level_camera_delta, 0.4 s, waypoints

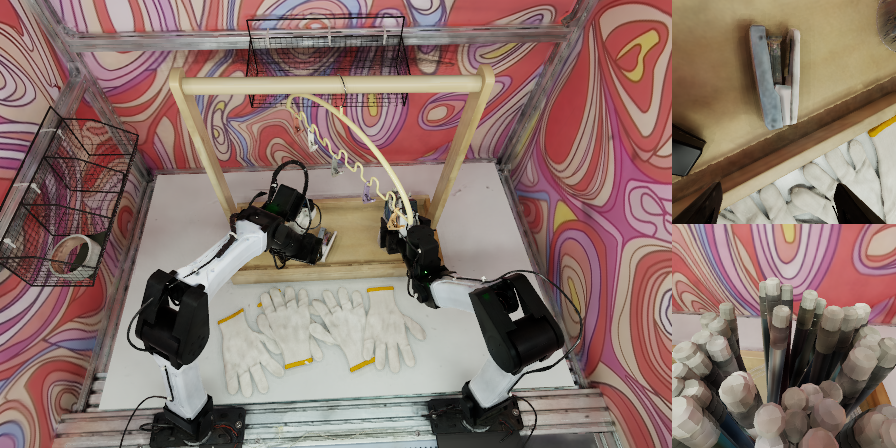R 153 850 580, -17 28 94, 98 0 18, 80. L -81 871 494, 32 92 23, 91 -22 -35, 72. Camera 987, -1 83 55, 100 1 0

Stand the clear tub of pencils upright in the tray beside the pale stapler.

R503502489498500499513 L500500500500500500501
